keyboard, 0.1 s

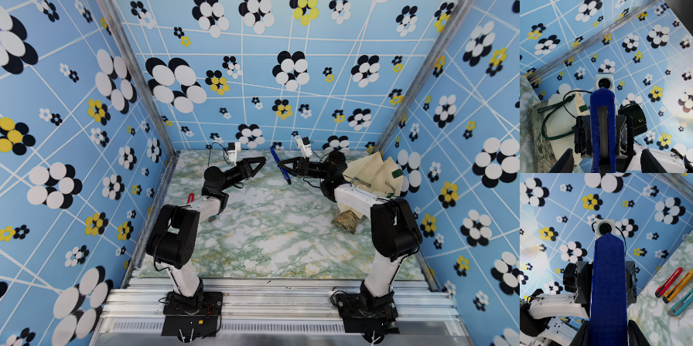R 82 583 521, -99 -9 12, -1 84 54, 28. L 9 573 528, 88 -25 40, 1 -84 -54, 50. Camera 885, 0 77 64, 100 0 0

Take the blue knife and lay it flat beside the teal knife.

R> x12
